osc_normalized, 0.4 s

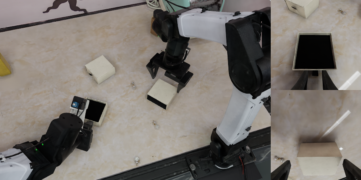R 278 -233 53, -10 12 -99, -79 -62 0, 93. L 216 57 31, 62 -43 -66, -57 -82 0, 27. Camera -107 -4 700, 50 -16 -85, -29 -96 0

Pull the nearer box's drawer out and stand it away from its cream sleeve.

[0.193, 0.209, 0.039, 0.017, -0.032, -0.091, -1.00, -0.002, 0.002, 0.009, 0.003, 0.005, 0.003, 0.41]
